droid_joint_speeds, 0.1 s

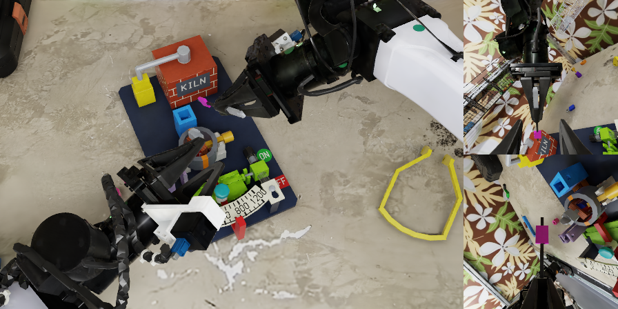R joints 25 111 98 -50 -46 60, 352 5 196, -4 79 -61, -39 -57 -72, 11. L joints -46 80 17 71 -1 48, 262 32 216, 69 -71 13, -41 -54 -74, 38. Camera 11 17 709, 46 -3 -89, -3 -100 2

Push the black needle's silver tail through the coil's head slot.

[0.00, -0.04, -0.14, 0.13, 0.03, 0.01, 1.00, -0.03, 0.01, 0.00, 0.02, -0.04, 0.01, 0.60]
